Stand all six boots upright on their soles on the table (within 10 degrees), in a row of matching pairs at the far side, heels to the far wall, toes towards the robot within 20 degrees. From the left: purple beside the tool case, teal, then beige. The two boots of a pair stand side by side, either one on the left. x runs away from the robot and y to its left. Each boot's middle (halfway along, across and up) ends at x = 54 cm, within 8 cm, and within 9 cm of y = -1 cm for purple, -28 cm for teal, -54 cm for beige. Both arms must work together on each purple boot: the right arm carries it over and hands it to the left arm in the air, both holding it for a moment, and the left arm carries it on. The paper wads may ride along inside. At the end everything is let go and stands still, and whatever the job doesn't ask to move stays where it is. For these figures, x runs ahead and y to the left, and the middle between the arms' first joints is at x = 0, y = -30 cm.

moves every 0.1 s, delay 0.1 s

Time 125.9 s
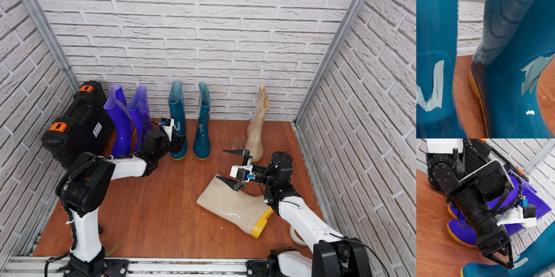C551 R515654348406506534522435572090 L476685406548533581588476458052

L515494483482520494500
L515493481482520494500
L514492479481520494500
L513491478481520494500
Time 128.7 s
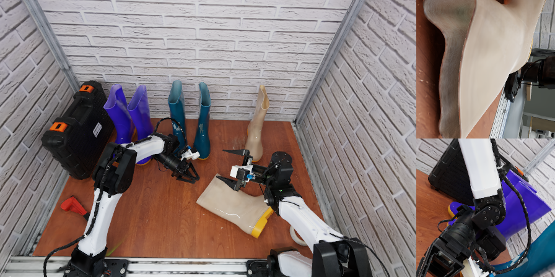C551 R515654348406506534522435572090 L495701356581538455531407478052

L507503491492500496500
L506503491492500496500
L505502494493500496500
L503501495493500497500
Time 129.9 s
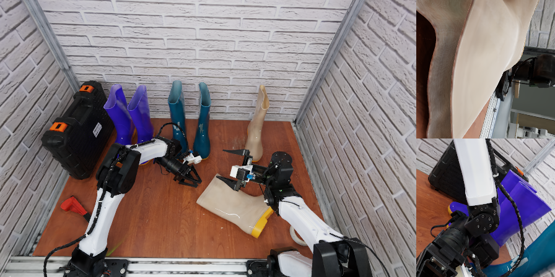C551 R515654348406506534522435572090 L498702353582531452528405486052

hold
hold
hold
hold
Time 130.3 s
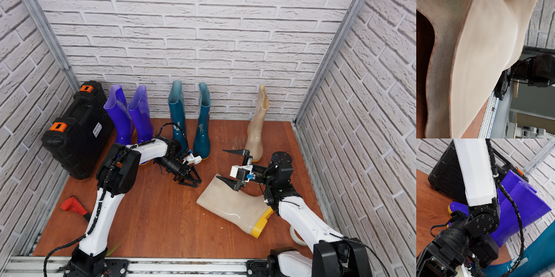C551 R515654348406506534522435572090 L498702353582531451528405486052

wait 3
L504506499
L508511497501499500500
L514514495
L517515492
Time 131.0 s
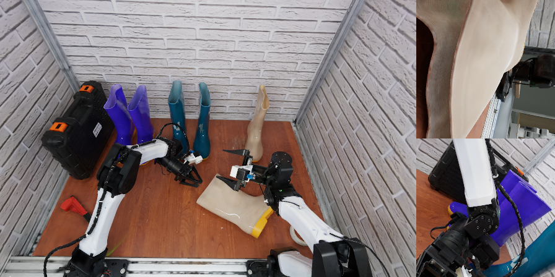C551 R515654348406506534522435572090 L499703353582531451527405485052

L519509494
L519504495503498499500
L517499496503498498500
L516495496503498498500
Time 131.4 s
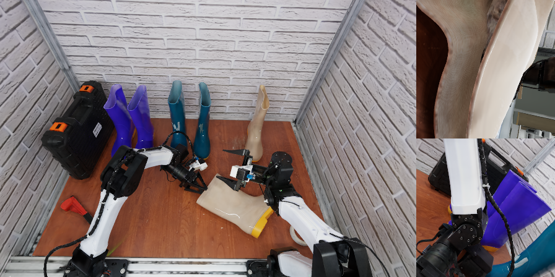C551 R515654348406506534522435572090 L504709348581532450529405487052

L516488499504498497500
L517485498505499497500
L519486495505500497500
L519486493505500497500
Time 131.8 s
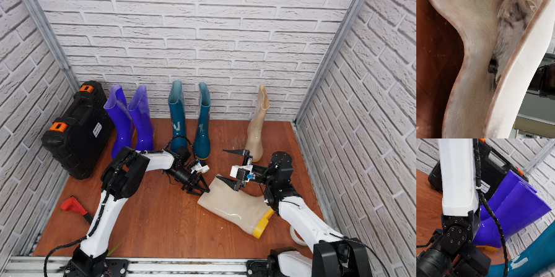C551 R515654348406506534522435572090 L507711347582531451530405489052

L513486495505500498500
L506486500504499498500
L503486504504498498460
L502486504504498498460
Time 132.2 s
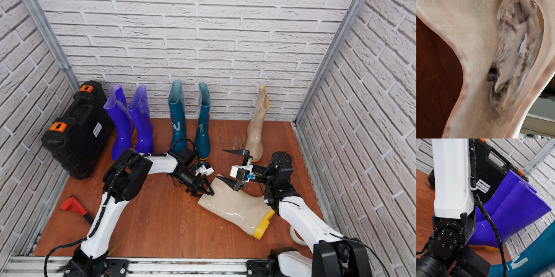C551 R515654348406506534522435572090 L511711344581530450528405488046

L501487504504498500461
L499496504503497505464
L498501503501497506465
L498504503500497506466
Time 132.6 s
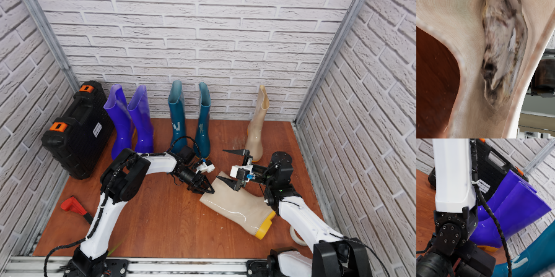C551 R515654348406506534522435572090 L512706345583527451521404484035

L498506503500498505466
L498507502500498505490
L498507502501498505490
L498507502501499504490
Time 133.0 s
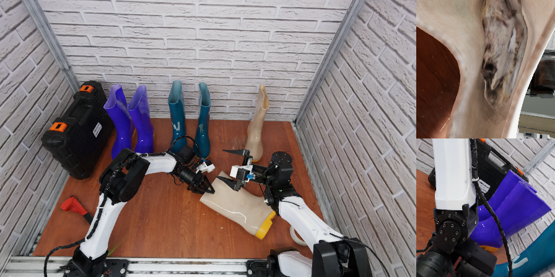C551 R515654348406506534522435572090 L512705345583527451522404484035

L499507502501499504490
L500494502500499504490
L502480502500499504490
L503462501500499504490
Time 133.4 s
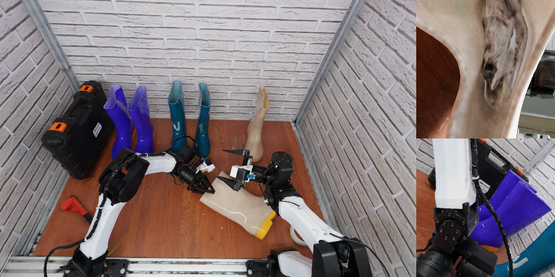C551 R515654348406506534522435572090 L512704344582528451523404484035

L505449501
L505437502
L505428502499500496490
L495422511501498495490
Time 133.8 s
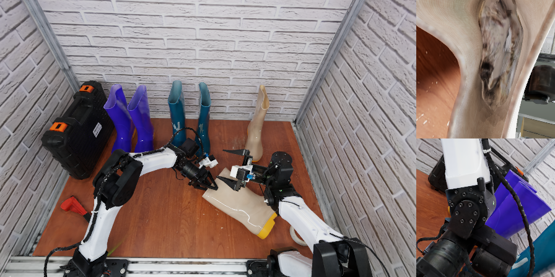C551 R515654348406506534522435572090 L514694345580537453533407482034

L485418519504496494490
L485433516503497492490
L475432522507496492490
L469427526512495492490
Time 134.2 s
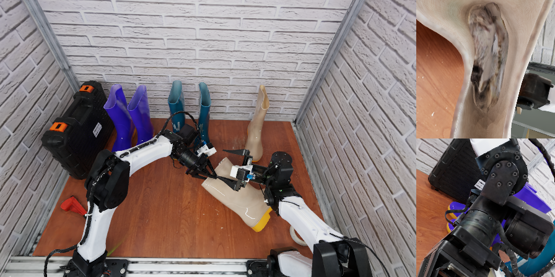C551 R515654348406506534522435572090 L511681350579546460543411482032

L478433519512498489490
L471427517516498490490
L468421514519499491490
L479428506517502488490
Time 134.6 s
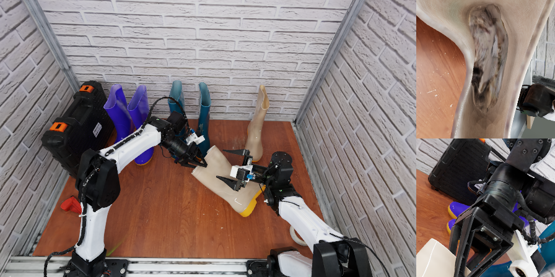C551 R515654348406506534522435572090 L501673358576558472555419480031

L477425499520503491490
L477422490521505492490
L488428488518507489490
L490429477519509491490
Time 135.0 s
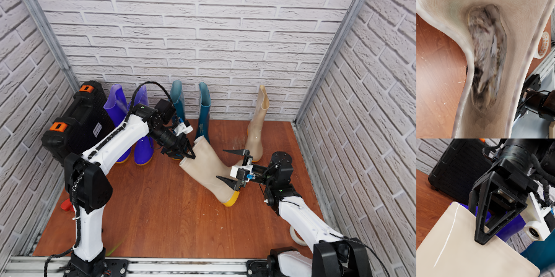C551 R515654348406506534522435572090 L489665361567572484568431475031

L492430469520511493490
L502435471517513489490
L506437463518514490490
L513440457517517490490
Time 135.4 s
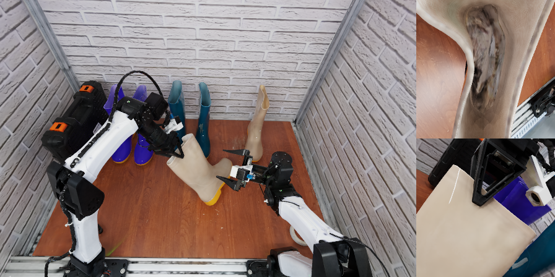C551 R515654348406506534522435572090 L479658357554584493579447471031

L519443457517518488490
L519446452516520489490
L519450452517521490490
L520454460516520489490
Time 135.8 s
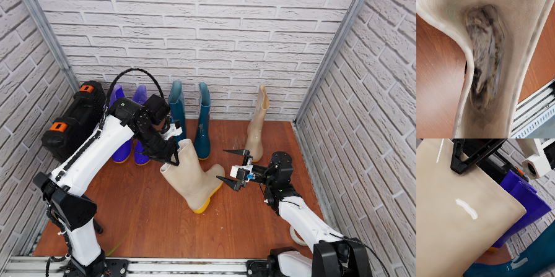C551 R515654348406506534522435572090 L477652345540591497583462460031

L519459459517522490490
L517464458517523492490
L515467460519526493490
L514469462519528494490
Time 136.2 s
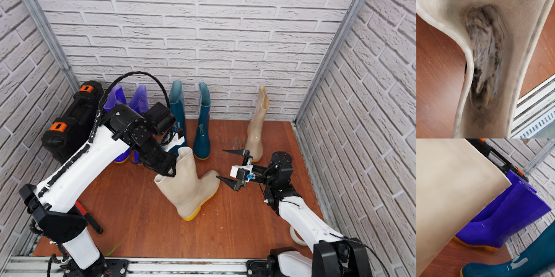C551 R515654348406506534522435572090 L475648334528596504581478446031

L513471471519530493490
L511475476518530495490
L509479483516531496490
L509481488515532497490
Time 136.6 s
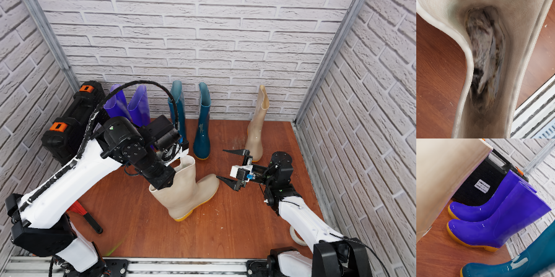C551 R515654348406506534522435572090 L474645326521596515570496428031

L508482493514533497490
L507483496514534497490
L508483500514535497490
L510482503514536497490
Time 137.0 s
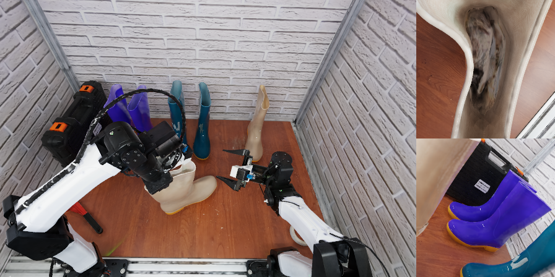C551 R515654348406506534522435572090 L471646327515596522552511416031

L513481508514537496490
L515482512513537495490
L517481516513537494490
L519480521514538492490
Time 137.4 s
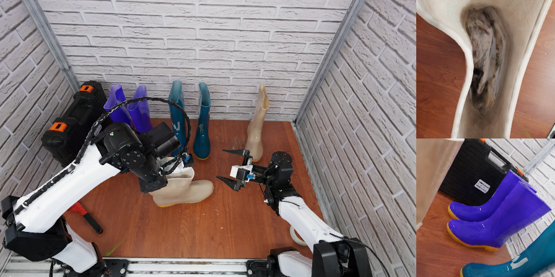C551 R515654348406506534522435572090 L468647329510596525527522406031

L523479524516538490490
L527479527517539489490
L529476527518539486490
L530472526518538484490
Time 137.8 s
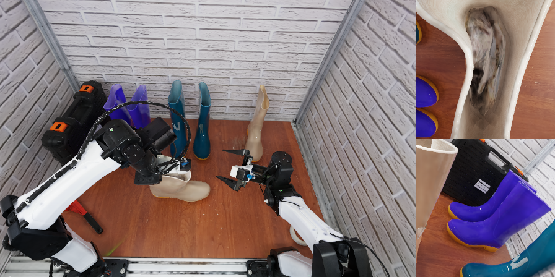C551 R515654348406506534522435572090 L465649335508596528501528404031

L532470520516532482490
L535468517516530481490
L536468515516528480490
L535467515515527479490
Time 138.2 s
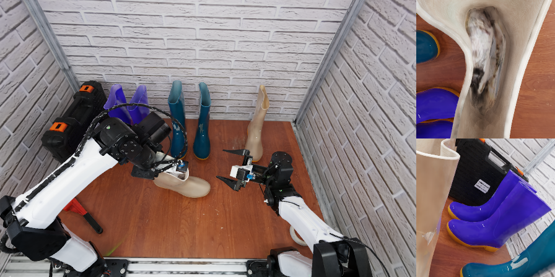C551 R515654348406506534522435572090 L464650341512594532482533408031

L535466513514524479490
L537465514515524478490
L537464513516524478490
L538462514516524477490
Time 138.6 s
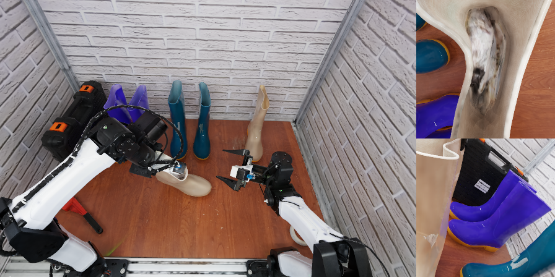C551 R515654348406506534522435572090 L464650343515593533472537411031

L538462513515522477490
L539462511514519477490
L538462508513517477490
L537461506512516477490
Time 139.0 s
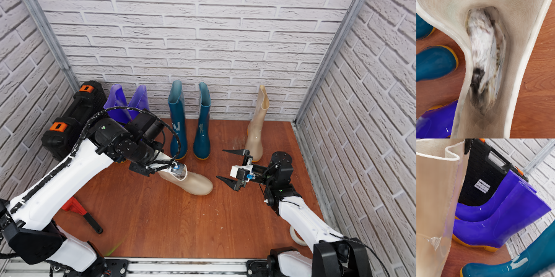C551 R515654348406506534522435572090 L464650345518592535466539415031

L536461505512516477490
L536461505511515477490
L535463505511514478490
L534468506509512480490
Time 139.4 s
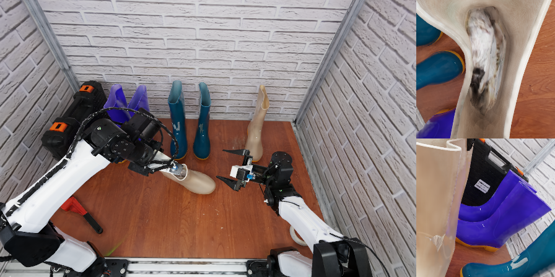C551 R515654348406506534522435572090 L465648345524590537464543417031

L531475507507509483490
L528481508505507485490
L524484507504505488490
L519487506503504490490
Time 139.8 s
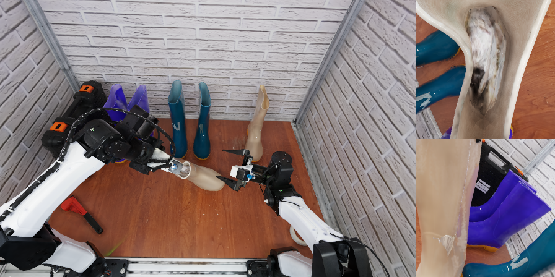C551 R515654348406506534522435572090 L469644345533586538462549422031

L515490506502502492490
L511494505501501494490
L507498504501500497490
L503501502
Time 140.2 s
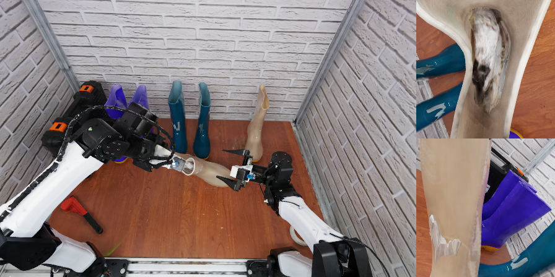C551 R515654348406506534522435572090 L473640346541582539464554424031

L501502502
L500503501
L500504501
L500504501
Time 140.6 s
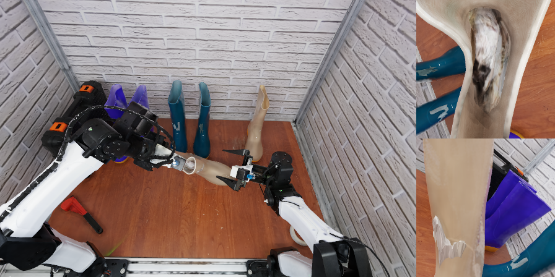C551 R515654348406506534522435572090 L474640346542582540464555424031

R497504499500499502500 L499503501
R494508499499499503500 L499503501
R490514499497498505500 L499503500
R486520497495497505500 L499502500
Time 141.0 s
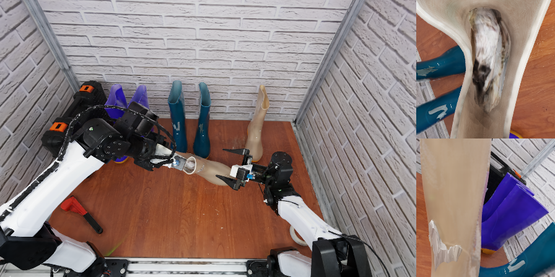C551 R515654349406504534523434572090 L474640346542582540465555424031

R484519498496498506500 L499502500
R484515499497498506500 L499502500
R480512500498499506500 L499502500
R476510502499499506500 L500502500
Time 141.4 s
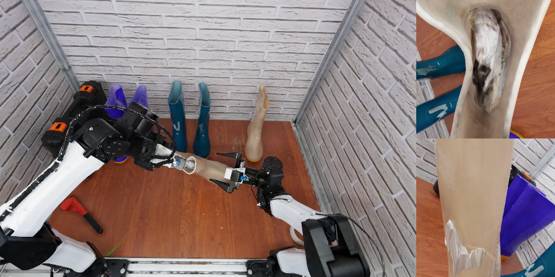C551 R509660349405501530523439576090 L474640347542582540465555424031

R471508504499500505500 L500502500
R469506507499501504500
R470500509500502503500
R472494512502503503500
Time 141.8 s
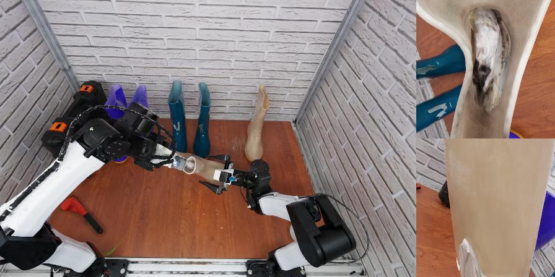C551 R499664349404499527523442578090 L473641347541582540465555424031

R477494512501503502500
R480498511500503501500
R488501508
R494504505
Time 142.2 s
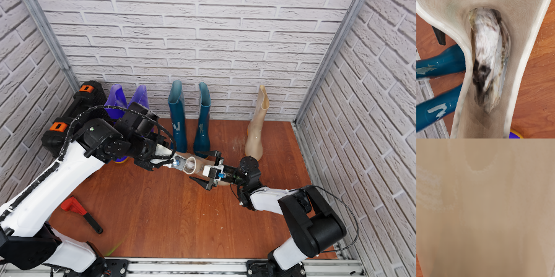C551 R492661352404496528525441577090 L473641347541582540465555424031

R498505503498502500460
R499505501498501500460
R499505501498501499460
R500503502499501500460 L499502497
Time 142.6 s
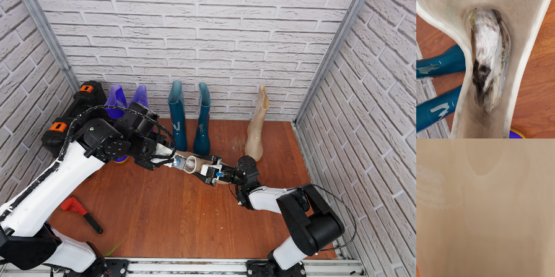C551 R491662353404496528525441577053 L474640347541581541465556424031

R500503502499501500460 L499502497
R500503501499501500460 L499502497
R500503501 L499502497
R500503501 L499501497
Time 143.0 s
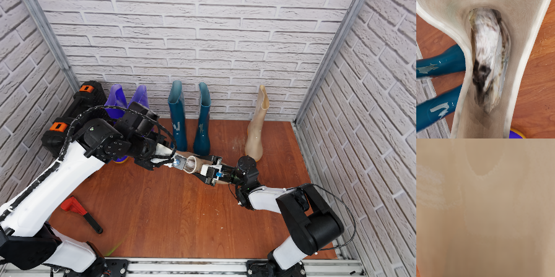C551 R491662353404496528525441577053 L474641347541581541465555424031

R500502501 L499501498498501500530
R500502501 L499501498498501500530
L499502497498501501525
R500489497506499502490 L492510492495500505500
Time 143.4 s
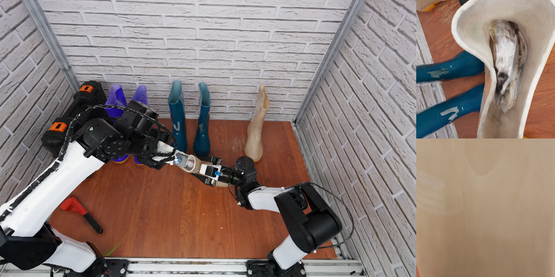C551 R491667354405502531526448581053 L476638349546578543467560427060

R499475495512498504490 L489514490494499507500
R499471495514497505490 L489514490494499507500
R499472496513498505490 L484502485494499506500
R500473497513498505490 L479489481495499506500
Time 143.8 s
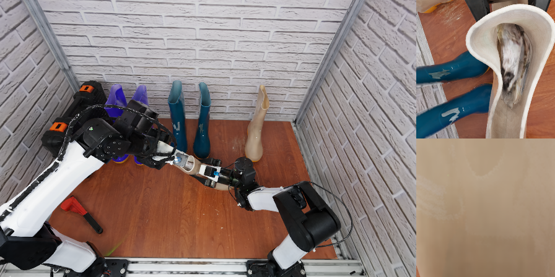C551 R491669354405504532525450583053 L476638348545579542467559426060

R507475506510500506490 L476475478497499504500
R514479515506502506490 L474471476497499504500
R512485514503502505490 L478487481496499505500
R516479520499506506490 L480495483495500506500
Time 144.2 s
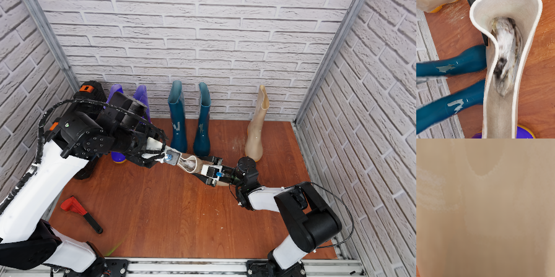C551 R492664354405497530527444578053 L471627343546577544468561427060

R516472520495508507490 L482500486494500507500
R516470520494508507490 L484498488495500506500
R519462521493510509490 L490502492495500505500
R521460523491512510490 L494511496494500506500
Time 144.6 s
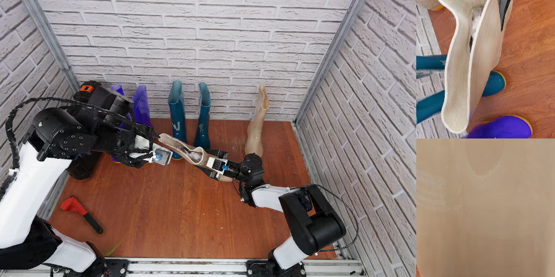C551 R496656358406491534533445577053 L467621339546577544468561427060

R523463524488514510490 L497515499494500506500
R528468530485516511490 L498514501495500506500
R532473535483519512490 L498512501496500505500
R527485533484517510490 L498511501496500504500
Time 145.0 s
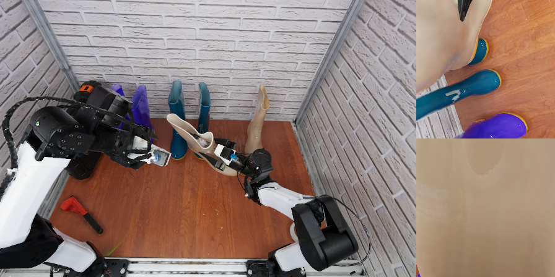C551 R502642361411483543546451575053 L466622338544579542467558426060

R529498538483518510490 L498509501497500504500
R530507543482519510490 L498506501498500503500
R527508539484517509490 L499504500
R528515543485518508490
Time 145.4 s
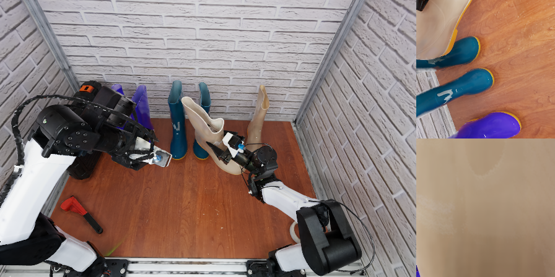C551 R509639368420480556559463571053 L466624338542582539465555424060

R527523546485519508490
R526527547486518508490
R528528549487520508490
R529523548489521508490
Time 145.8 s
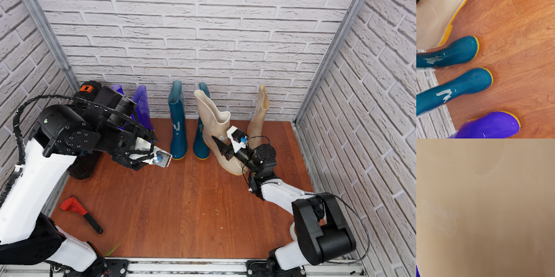C551 R515645378430484569571473566053 L465624339541582539465554424060

R528516545493520508490
R528512546495521509490
R528512549495522509490
R526510544496520509490
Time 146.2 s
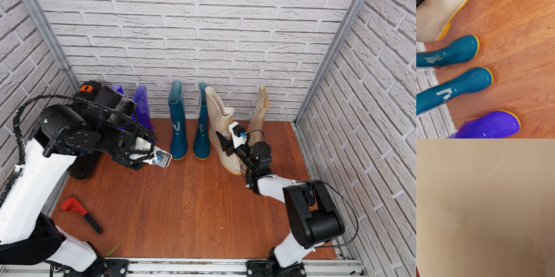C551 R520652389443488581582481555053 L465624339541582540465554424060

R526510546496522508490
R526510547496523508490
R523509543497521508490
R523513543496521507490
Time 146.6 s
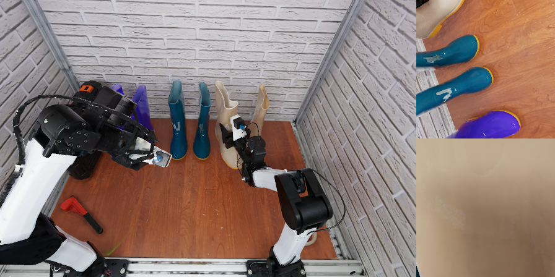C551 R525655402459489591591485539053 L465624339541582540465554424060

R523518543495522507490
R520518538495519506490
R520524538495519506490
R520529537494518505490
